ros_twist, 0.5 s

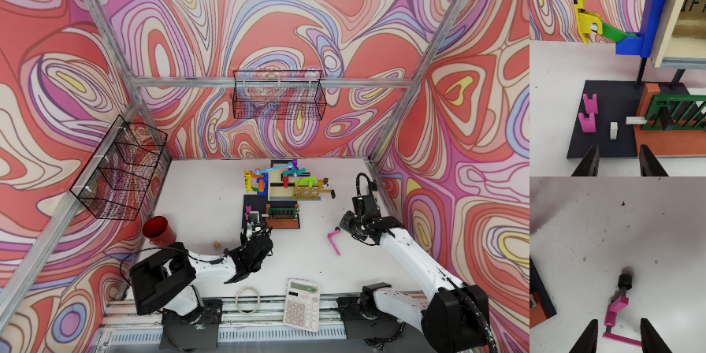R 269 -275 113, 48 1 -88, -50 -82 -28, 34. L 277 82 117, 94 -8 -32, -6 -100 7, 32. Camera -123 65 890, 64 -2 -77, -2 -100 1

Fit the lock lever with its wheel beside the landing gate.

right_twist: {linear: {x: -0.017, y: 0.019, z: -0.044}, angular: {x: 0.13, y: -0.04, z: -0.32}}
right_gripper: {position: 0.035}
left_twist: {linear: {x: 0.006, y: 0.101, z: 0.043}, angular: {x: -0.02, y: 0.33, z: -0.05}}
left_gripper: {position: 0.033}
